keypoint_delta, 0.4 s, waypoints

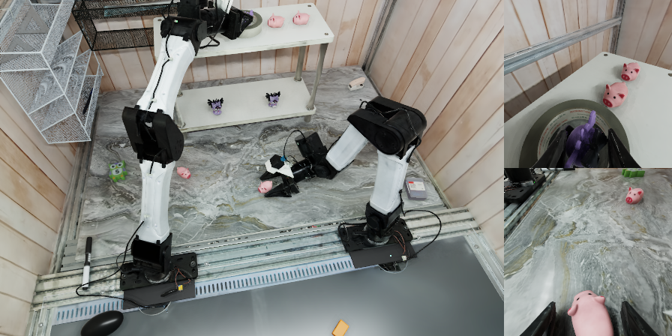R 49 812 508, -89 42 -19, -21 0 98, 61. L -21 441 822, 65 27 71, 73 0 -68, 37. Camera 831, 0 81 58, 100 0 0

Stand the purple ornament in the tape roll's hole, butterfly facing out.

R500500500499500504501500496 L499499500495500505506500494
